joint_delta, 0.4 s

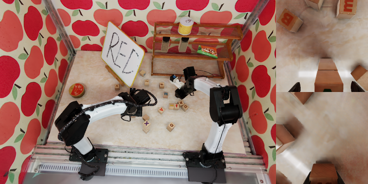R joints 11 112 70 -33 -11 -31, 388 -196 23, 21 23 -95, 69 -73 -3, 30. L joints -50 93 61 -47 -15 -48, 235 89 81, 31 3 -95, -1 -100 -3, 67. Camera -149 27 955, 50 3 -86, 5 -100 -1

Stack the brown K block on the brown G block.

R484383487393497471487 L506508598466466519501
